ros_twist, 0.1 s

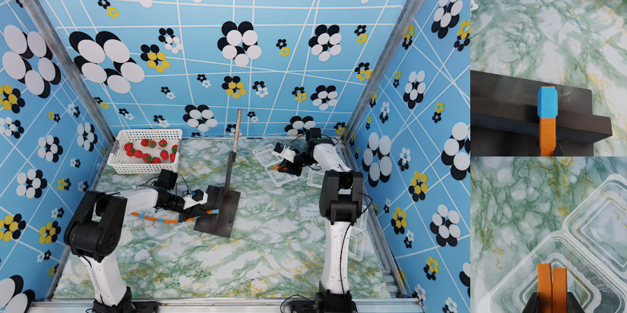R 518 -232 66, 22 60 -77, 93 -36 -1, 21. L 314 74 69, -6 -86 -51, -100 5 3, 11. Camera -91 -39 909, 62 0 -78, 0 -100 -1

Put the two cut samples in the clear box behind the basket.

right_twist: {linear: {x: 0.001, y: 0.002, z: -0.101}, angular: {x: 0.00, y: 0.00, z: 0.00}}
right_gripper: {position: 0.016}
left_twist: {linear: {x: 0.011, y: -0.051, z: 0.092}, angular: {x: 0.20, y: -0.05, z: 0.02}}
left_gripper: {position: 0.006}
